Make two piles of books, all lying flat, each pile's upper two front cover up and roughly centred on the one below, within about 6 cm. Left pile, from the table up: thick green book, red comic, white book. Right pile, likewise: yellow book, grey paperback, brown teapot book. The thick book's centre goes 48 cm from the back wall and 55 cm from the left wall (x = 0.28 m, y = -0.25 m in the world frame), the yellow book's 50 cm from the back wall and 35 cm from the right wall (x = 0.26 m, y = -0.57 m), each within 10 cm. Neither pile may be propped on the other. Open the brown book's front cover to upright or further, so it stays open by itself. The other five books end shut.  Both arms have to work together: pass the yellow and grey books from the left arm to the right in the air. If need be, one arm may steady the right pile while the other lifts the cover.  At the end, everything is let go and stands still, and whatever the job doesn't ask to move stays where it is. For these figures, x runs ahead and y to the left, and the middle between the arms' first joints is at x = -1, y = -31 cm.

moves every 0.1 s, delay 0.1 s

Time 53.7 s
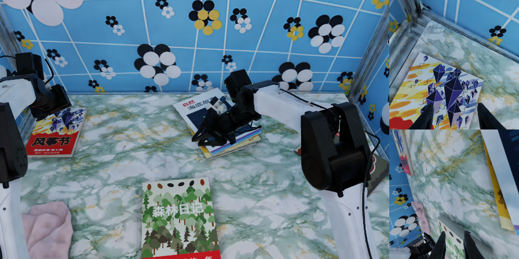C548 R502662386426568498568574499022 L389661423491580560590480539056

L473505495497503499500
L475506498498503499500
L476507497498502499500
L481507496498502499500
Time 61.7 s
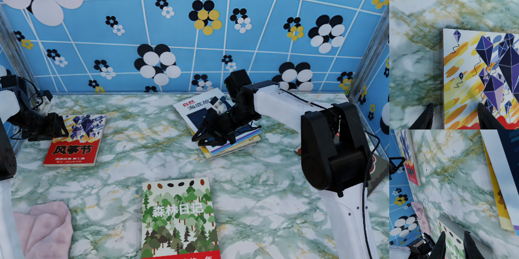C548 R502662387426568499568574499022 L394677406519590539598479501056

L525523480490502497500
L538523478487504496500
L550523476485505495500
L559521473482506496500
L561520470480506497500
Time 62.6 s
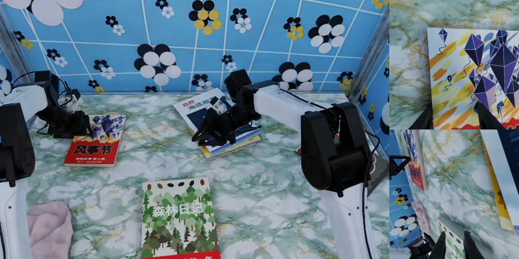C548 R502662387426568499568574499022 L417677406522593529598479493056

L553516466479502499500
L550515468482501500500
L549515467485501500500
L550514467487501500500
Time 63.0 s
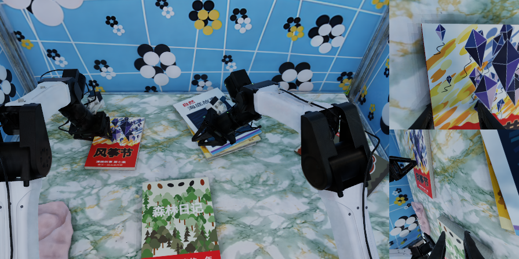C548 R502662387426568499568574499022 L430677404523595522597478492056

L553514465488501500500
L554514464488502500500
L541514468489501500500
L537514469489501500500
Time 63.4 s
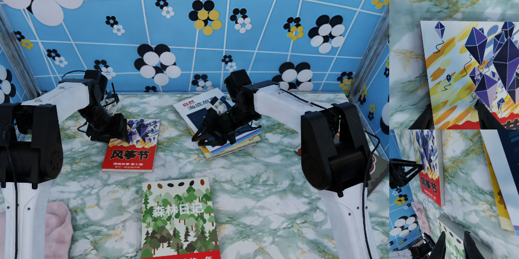C548 R502662387426568499568574499022 L445677401523595519597479491056

L531514470490500500500
L531513470490501500500
L530513470490501500500
L528514470490502500500
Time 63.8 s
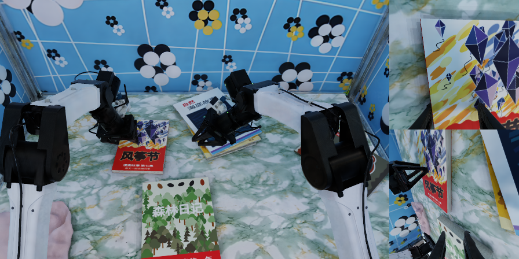C548 R502662387426568499568574499022 L450677400522596519597479492056

L524513471490502500500
L521513472490502500500
L520513472490502500500
L519514472490502500500
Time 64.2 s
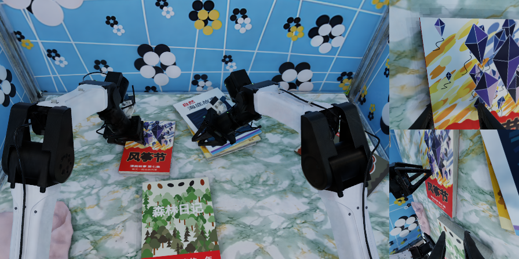C548 R502662387426568499568574499022 L455677399522596519597479491056

L515511475491501500500
L511509478493501500500
L509509479493501500500
L509509479492501500500
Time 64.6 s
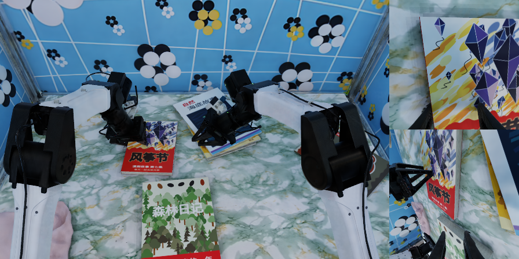C548 R502662387426568499568574499022 L456677399522596519597479492056

L509509479492501500500
L509509479492501500500
L509509479492501500500
L509509479492501500500
L509509479492501500500
L509509479492501500500
R488505501500502500500 L503497485495500501500
R475511503500504500500 L496485491498499502500
R478511503500504499500 L496485491
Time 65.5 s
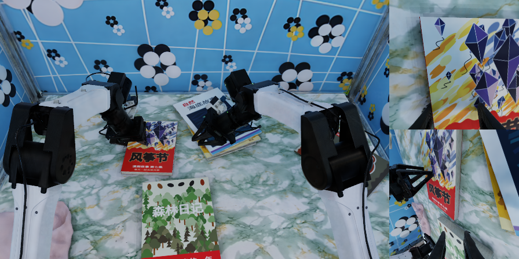C548 R501662387426568500568574498022 L456677399522596519597479492056

R470516501499504499500 L496472491
R467517502499506500500 L496459493
R475512504500506500500 L495451495
R485507504501504500500 L494451495
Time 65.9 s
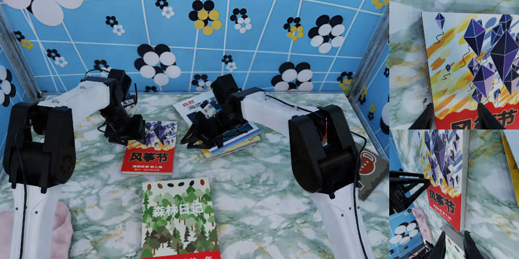C548 R492666387427568502568573495022 L456673398521596517598480492056

R494502504 L492463491500499497500
R498501503 L491474487499499492500
R499502502 L490483485499499486492
R499502502 L488488485499498481492
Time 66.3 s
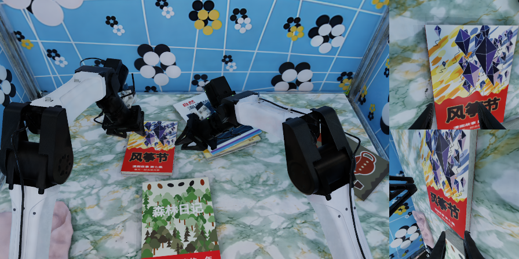C548 R489666387427568504568573494022 L455666396527595516596474493052

R499502501 L489489488501498478488
R500502500 L493487492503499475492
R500502499 L497484493504500474488
R500502499 L499482495505501474492
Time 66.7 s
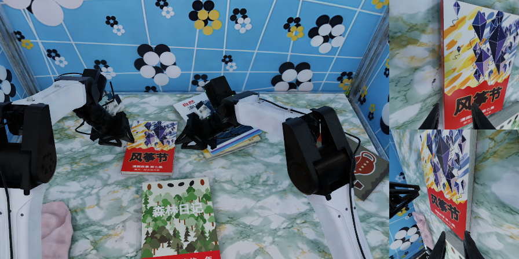C548 R489667388427568505568573494022 L450670393545588514589454499037

L502480496505501480500
L502480496506501482493
L502480495505501483493
L500481493505501482500
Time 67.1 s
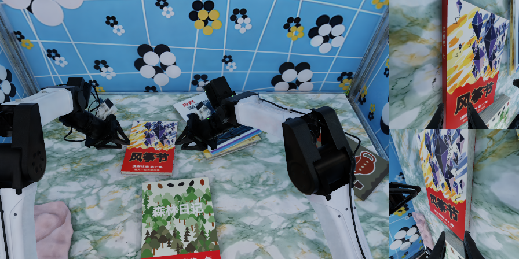C548 R489667388427568505568573494022 L449670392560578516579439499027

L497481494504500482495
L496483493504500482495
L499482495504500487500
L502483495504501491500
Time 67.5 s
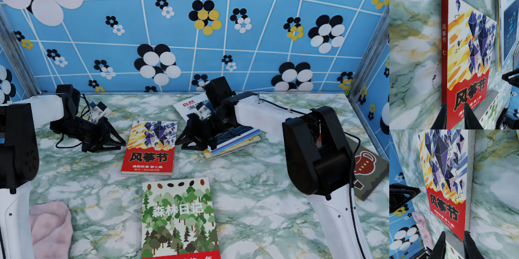C548 R489667388427568504568573494022 L447670391570569519570428500022

L504484496503501494500
L503484496503501496500
L502485496502501497500
L502486495502501498500
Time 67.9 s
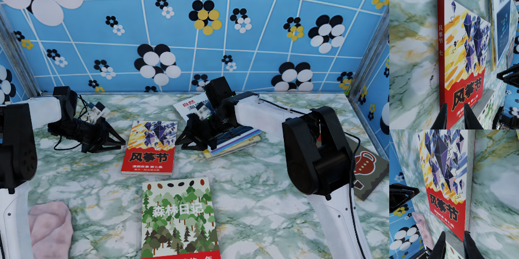C548 R489667388427568504568573494022 L447669391573566519567426499022

L501487496
L500489497
L499494498
L499500498
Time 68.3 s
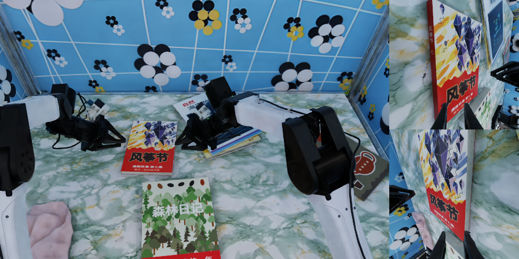C548 R489667388427568504568573494022 L448665390574564521566425495022

L499503499
L499503499
L499502499
L499502500
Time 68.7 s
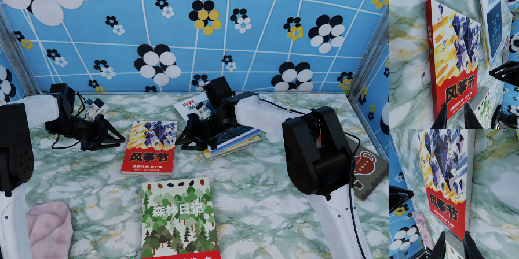C548 R489667388427568504568573494022 L448665390574564520566425496022

L500502500
L500502500
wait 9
R496514501 L499516501
R493528502500499500500 L498530503499499500500
R493535502 L498537503
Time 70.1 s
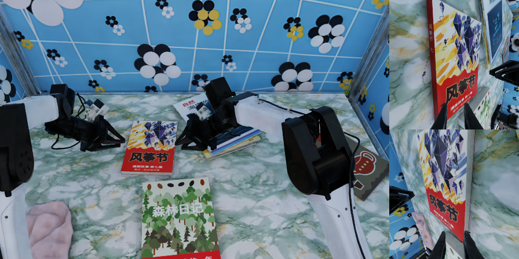C548 R489668388427568505568573494022 L448666390574564520566425496022

R495535500 L498540503
R494521499 L499531503
R494509501 L500521505
R491507499 L505512505
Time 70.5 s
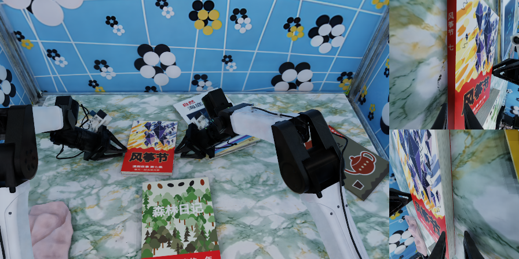C548 R488678389427568504568574494022 L448676389574564519566425497022

R488506498 L509508504
R485506498 L513508501
R483505498 L515505501
R483505496499499500500 L518504500500501499500
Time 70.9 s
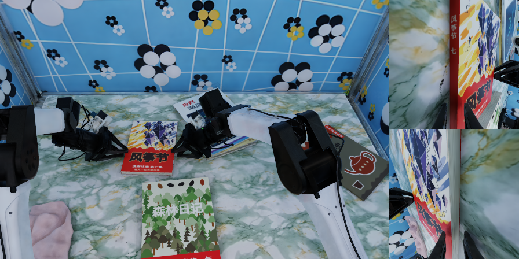C548 R485678389426567505567574496022 L449676390574564521565424498022

R485504493499498501500 L518503497499502497500
R485503491500497503500 L518502496499503496500
R483502490500496504500 L521501495499504495500
R481501489501495505500 L523500494499505494500
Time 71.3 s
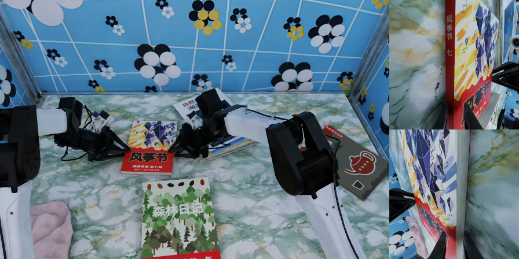C548 R484678389426567504567574496022 L450676390574563521565424498022

R478499487501494506500 L525500493499506493500
R478499487501494506500 L525500493499506493500
R479496487501494506500 L525497493499506493500
R479494487501494506500 L525495493499506493500
R479494487501494506500 L525495493499506493500
R479494487501494506500 L525495493499506493500
R479494487501494506500 L525495493499506493500
R479494487501494506500 L525495493499506493500
R479494487501494506500 L525495493499506493500
R479494487501494506500 L525495493499506493500
R479494487501494506500 L525495493499506493500
R479494487501494506500 L525495493499506493500
R478486488501494506500 L526490493499506493500
R477479488502493507500 L526486493500506492500
R477468488502493507500 L526478494500506492500
R476457489502493508500 L527471494501506491500
R476449489502493508500 L527464495501506491500
R475442490504493509500 L526458496501506492500
R475439492506493509500 L525453498502506492500
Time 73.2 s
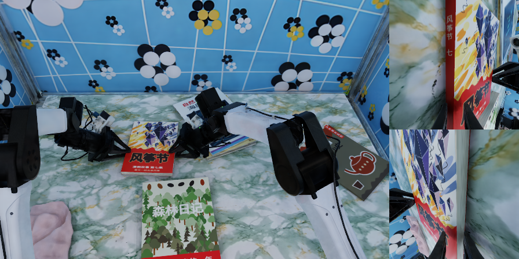C548 R484676388427569501568573492022 L450675389575564520565424500022

R474437493507493510500 L525452499503506492500
R474438493507493510500 L525456499504506492500
R474440493508493511500 L524461499504506492500
R474443488509494511500 L523467493504506492500
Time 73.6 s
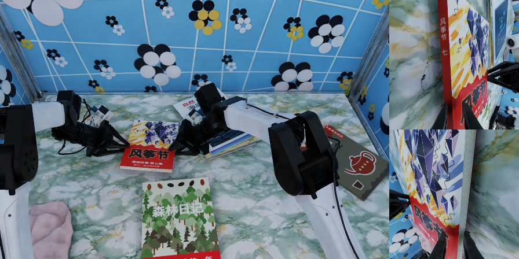C548 R484673388428569500569572491022 L450669389575563519565424500022

R474446483509494511500 L522471488504505492500
R474448475509494511500 L521473479504505492500
R473451472510494512500 L519477474504505492500
R472453471510494512500 L517479473505505492500
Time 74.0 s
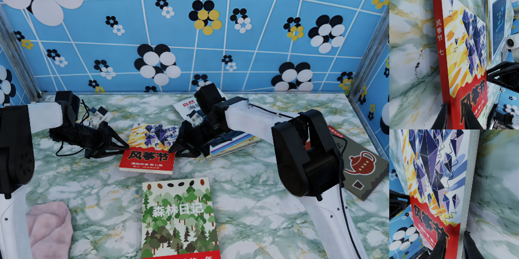C548 R485672382429570499570571490022 L451668383575564518564423502022

R471454473511494512500 L516480474506505492500
R470454474512495513500 L514479475506505492500
R470453474512495513500 L513478476506504492500
R471453477512495514500 L513478478506504492500
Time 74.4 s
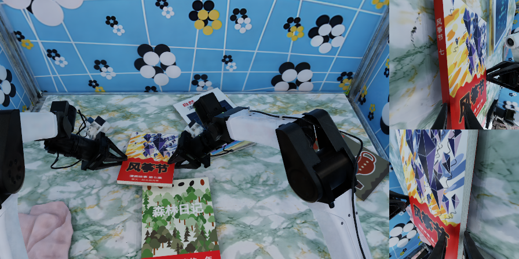C548 R485672373429570498570571490022 L451668375575564517564423502022

R471454480512495513500 L513479480506504492500
R472464489511495513500 L514486489506505492500
R473473495511495513500 L516494495506505492500
R476480498509496511500 L514498499505504493500
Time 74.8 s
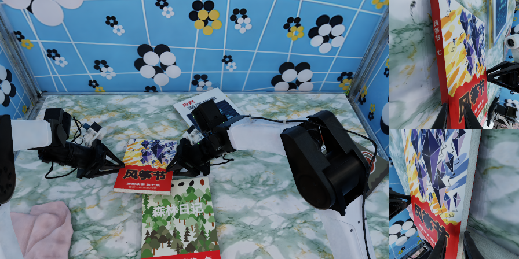C548 R484671368428570500569571491022 L450668369575563519565424501022

R479487497508496509500 L514501499504504494500
R485490498506497506500 L510501500502503496500
R490494498504498503500 L506502501501502498500
R495496499503499502500 L501504501501501500500
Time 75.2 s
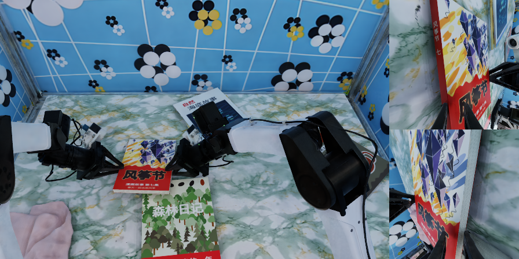C548 R483672369427568502568573493022 L449669370574563521565424499022

R500498500503500501500 L496505502501501502500
R505497499 L492504503
R508496499 L489503503
R510492500503500500500 L487502503
